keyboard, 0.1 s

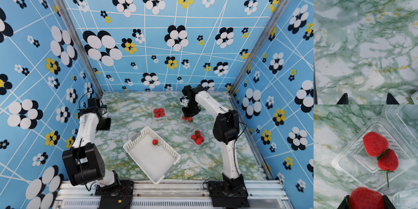R 215 783 530, 0 100 0, 92 0 39, 37. L -320 732 418, -8 96 25, 100 7 4, 46. Camera 885, -1 77 63, 100 1 0

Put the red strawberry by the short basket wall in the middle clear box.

R> a1 f2 x4 L> x1
